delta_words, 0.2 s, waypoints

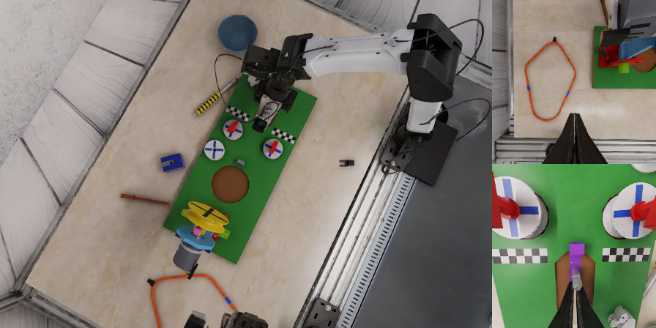R 63 801 259, -16 97 -20, -89 -5 45, 5. L -36 650 -238, -36 91 19, 44 -1 90, 0. Camera 845, 0 99 13, 100 0 0

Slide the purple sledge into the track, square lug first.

R left 1 down 3 tipaway 0 close 1 L right 0
